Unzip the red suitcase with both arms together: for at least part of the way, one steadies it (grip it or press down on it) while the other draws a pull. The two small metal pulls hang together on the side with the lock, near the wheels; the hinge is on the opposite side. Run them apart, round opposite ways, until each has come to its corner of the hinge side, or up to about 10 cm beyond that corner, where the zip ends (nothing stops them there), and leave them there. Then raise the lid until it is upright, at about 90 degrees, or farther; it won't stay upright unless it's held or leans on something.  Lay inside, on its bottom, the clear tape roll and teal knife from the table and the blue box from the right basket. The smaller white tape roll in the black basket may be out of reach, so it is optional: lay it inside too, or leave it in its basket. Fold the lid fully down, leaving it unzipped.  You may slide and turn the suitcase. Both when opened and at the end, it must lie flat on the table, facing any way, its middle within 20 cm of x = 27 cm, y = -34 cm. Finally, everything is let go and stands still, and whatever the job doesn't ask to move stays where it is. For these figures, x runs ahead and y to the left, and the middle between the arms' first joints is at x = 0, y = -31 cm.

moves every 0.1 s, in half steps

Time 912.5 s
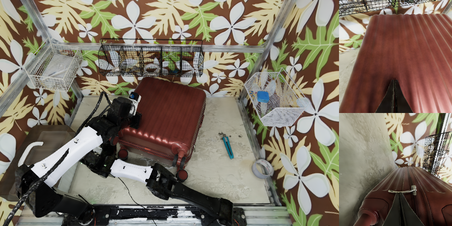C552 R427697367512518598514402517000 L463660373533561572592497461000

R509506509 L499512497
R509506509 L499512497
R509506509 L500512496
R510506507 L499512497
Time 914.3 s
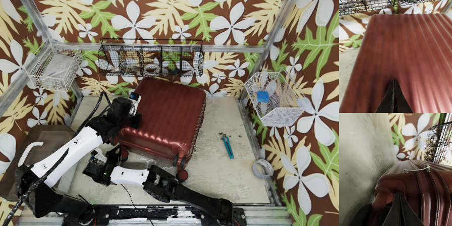C552 R434705358517516597514402514000 L463660373534561572592497460000

R534440434497490507500 L498512499
R538438436494488508500 L500512500
R539434432491486518500 L500512500
R540436426488484525500 L498512499
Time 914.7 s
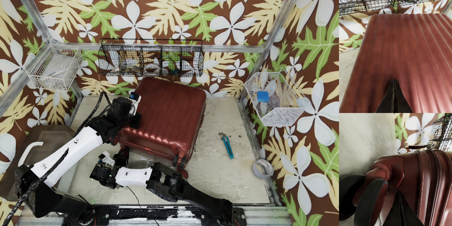C552 R445704354518520596508402519000 L463660373534561572592497460000

R524438432491484529500 L498510499
R518434426489484532500 L498512499
R516432421487482536500 L500512500
R517434419486480533500 L500512500
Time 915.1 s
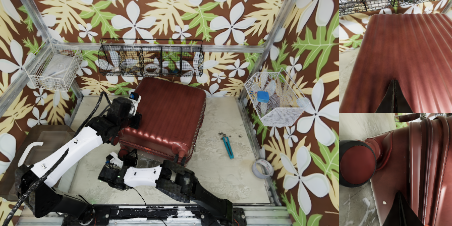C552 R457700349515528595513404526000 L463660373534561572592497460000

R513420418485478535500 L498512499
R506410414486476538500 L498510499
R502410410485476540500 L500512500
R501406411483474540500 L500512500
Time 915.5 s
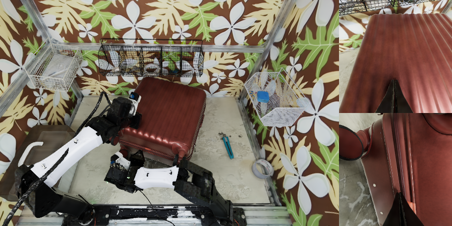C552 R465690344508535593524408533000 L463660373534561572592497460000

R502404414483472540500 L498510499
R504410418482470538500 L498512499
R507408426482468538500 L499508497496500505500
R509410431482466538500 L497504496494500504500
